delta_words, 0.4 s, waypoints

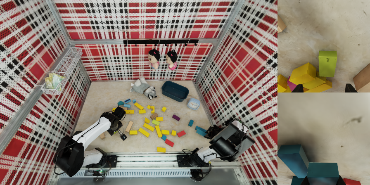R 490 838 279, -28 94 20, -56 0 -83, 29. L -184 819 320, -14 97 18, -69 3 -72, 51. Camera 888, 0 78 63, 100 1 0

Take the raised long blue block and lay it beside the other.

R up 1 away 1 tipaway 0 close 11 L left 2 down 5 near 6 tipnear 2 close 1
